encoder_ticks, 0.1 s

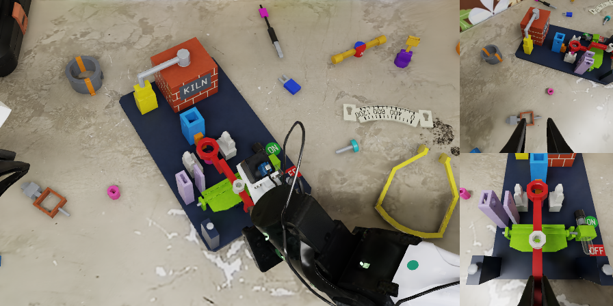R joints 55 80 38 -5 18 18, 240 -41 80, 61 36 -71, 50 -86 0, 10. L joints 14 58 51 -48 37 42, 265 268 196, 58 -47 -66, -64 -77 -2, 22. Camera 11 17 709, 46 -3 -89, -3 -100 2
2670,2960,2479,1990,2251,2254,10,2209,2710,2633,1500,2469,2529,22

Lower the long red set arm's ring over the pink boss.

2670,2957,2478,1988,2252,2255,0,2211,2717,2617,1496,2472,2537,23
